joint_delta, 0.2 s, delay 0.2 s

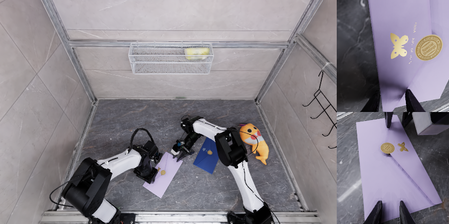R joints 30 142 108 -72 -48 -110, 298 14 15, -53 57 -63, 74 68 -1, 25. L joints -31 89 45 -46 10 0, 185 152 17, -10 -16 -98, -51 -84 19, 34. Camera -112 65 905, 64 0 -77, 0 -100 1

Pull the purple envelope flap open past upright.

R501509506499516501499 L563519507487591572497
